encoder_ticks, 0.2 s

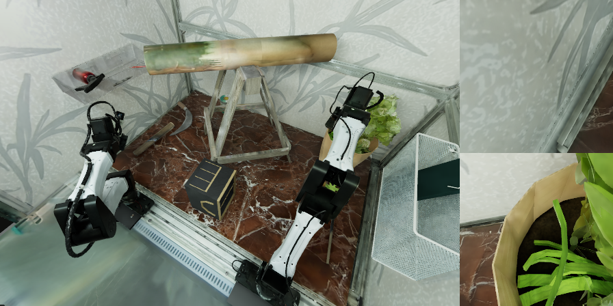R joints -1 125 127 -46 3 9, 585 -320 238, 71 -5 -71, -16 -98 -9, 3. L joints 45 28 21 -25 -15 31, 144 497 150, 42 73 -53, 50 -68 -54, 22. Camera -117 -236 782, 54 32 -78, 51 -86 0
2040,3473,3491,1523,2077,2149,3,2562,2368,2281,1763,1880,2398,22

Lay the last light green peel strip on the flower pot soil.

2018,3601,3658,1477,2032,2124,2,2562,2368,2281,1763,1880,2398,22
